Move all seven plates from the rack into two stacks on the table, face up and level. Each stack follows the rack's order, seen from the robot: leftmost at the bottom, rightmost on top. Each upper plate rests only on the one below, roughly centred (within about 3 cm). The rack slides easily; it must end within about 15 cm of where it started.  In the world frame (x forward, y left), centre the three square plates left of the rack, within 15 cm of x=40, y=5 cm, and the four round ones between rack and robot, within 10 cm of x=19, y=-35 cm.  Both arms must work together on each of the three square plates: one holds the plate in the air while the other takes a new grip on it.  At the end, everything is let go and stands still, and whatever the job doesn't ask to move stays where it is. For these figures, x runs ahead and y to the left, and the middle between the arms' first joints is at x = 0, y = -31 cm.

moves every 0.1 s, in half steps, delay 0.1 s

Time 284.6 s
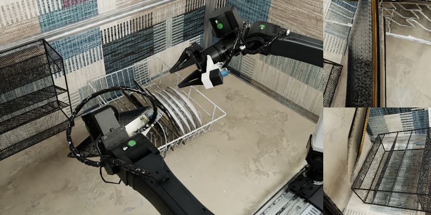C541 R507637432415542467454411505048 L475655396497558581565563458008

R484508487507494495500 L510410511540522541494
R485504488507494495500 L511410513542522538494
R485500488506494498500 L510410511541520536494
R483500489506494498500 L510410511541520536494
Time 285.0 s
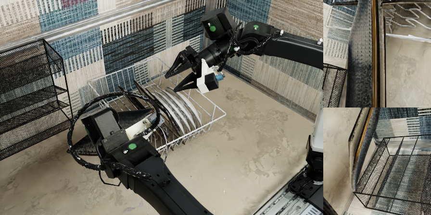C541 R504638431417545466452412501048 L475656396498557582560567456008

R485502488505494496500 L510410511539520537494
R490500491503496497500 L509408514540518534494
R496500495 L509408514540516532494
R501500496 L509410514539516531494
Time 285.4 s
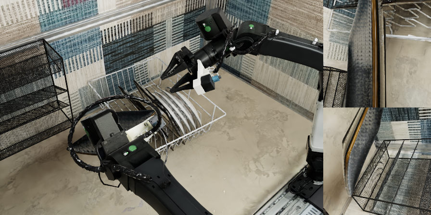C541 R503639430418546466451413499048 L475656395498556583557569455008

L509410512539514531494
L507414514536514527494
L502428516532510523494
L494450519523506517494
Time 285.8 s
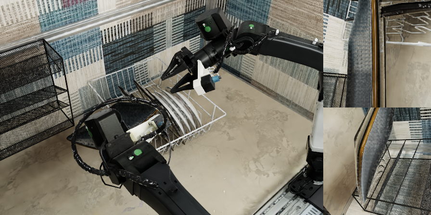C541 R503638429418546466451413498048 L478649395499547588549577459008

L487466517515502512494
L485476512510498509494
L486484509507498506494
L489490506504498505494
